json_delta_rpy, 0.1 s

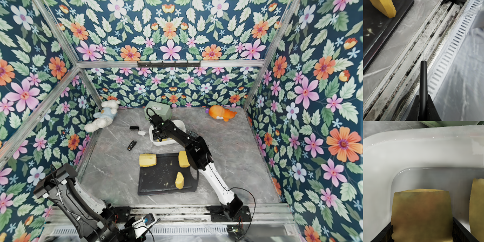R 455 80 33, 38 20 -90, 24 -96 -11, 68. L -58 85 92, 32 -57 -76, -87 -50 1, 9. Camera -112 -63 889, 63 0 -78, -1 -100 -1

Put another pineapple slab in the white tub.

{"right": {"position": {"x": 0.0, "y": 0.1, "z": 0.5}, "rotation": {"roll": -0.1, "pitch": 0.1, "yaw": 0.1}, "grip": 0.69}, "left": {"grip": 0.01}}
